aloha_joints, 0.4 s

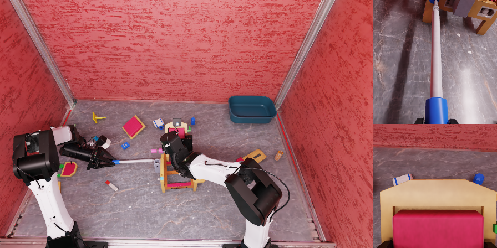R joints 45 105 63 9 34 21, 414 -26 137, 89 9 -44, 9 -100 -1, 70. L joints 15 126 80 -75 58 108, 329 244 55, -5 -89 -45, -96 -8 26, 18. Camera -117 -55 872, 63 -1 -78, 1 -100 2
[0.270, 2.192, 1.396, -1.315, 1.012, 1.885, 0.20, 0.788, 1.836, 1.107, 0.162, 0.598, 0.370, 0.79]

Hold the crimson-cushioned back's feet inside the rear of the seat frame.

[0.261, 2.195, 1.394, -1.300, 1.023, 1.878, 0.03, 0.788, 1.837, 1.107, 0.162, 0.598, 0.369, 0.66]
